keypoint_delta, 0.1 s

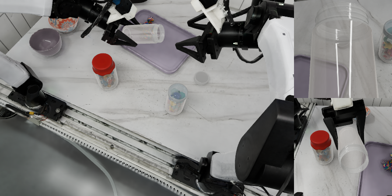R 100 413 390, -82 41 39, 43 1 90, 81. L -34 497 466, 87 46 -19, -29 16 -94, 54. Camera 681, 0 89 45, 100 0 0

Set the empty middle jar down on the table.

R492503502488469497489471506 L505493486518459497514455488
